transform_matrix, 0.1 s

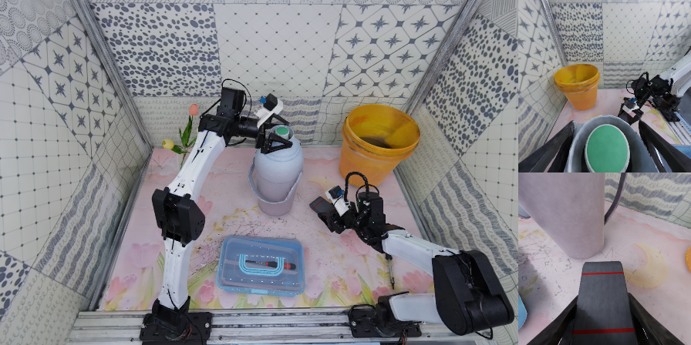R 334 -179 96, 64 51 -57, 62 -78 0, 53. L 436 -21 368, -2 -98 -21, -100 2 0, 80. Camera -133 69 885, 63 -1 -77, -1 -100 0
right matrix: 0.443 0.624 0.643 0.334 0.359 -0.781 0.511 -0.179 0.821 0.004 -0.570 0.096; gripper: 0.053
left matrix: -0.007 -1.000 -0.020 0.436 -0.211 0.021 -0.977 -0.021 0.977 -0.003 -0.211 0.368; gripper: 0.080

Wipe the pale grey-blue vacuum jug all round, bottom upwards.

right gripper: 0.041
left matrix: 0.003 -1.000 -0.023 0.433 -0.213 0.022 -0.977 -0.021 0.977 0.008 -0.213 0.375; gripper: 0.087
